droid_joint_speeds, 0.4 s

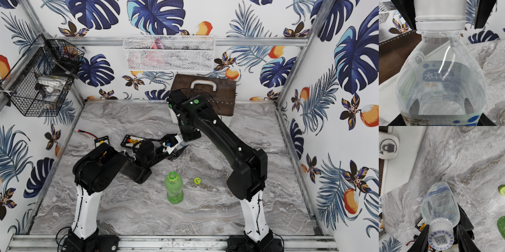R joints 38 118 124 -79 11 107, 380 -55 205, 34 3 -94, -89 -31 -33, 36. L joints -34 123 49 73 19 21, 407 -29 115, 61 -79 -2, -74 -56 -36, 60. Camera -122 -60 885, 62 0 -78, 0 -100 0

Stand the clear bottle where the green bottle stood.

[0.00, 0.02, 0.03, -0.01, 0.00, 0.00, 0.75, 0.00, 0.00, 0.00, 0.00, 0.00, 0.00, 0.78]
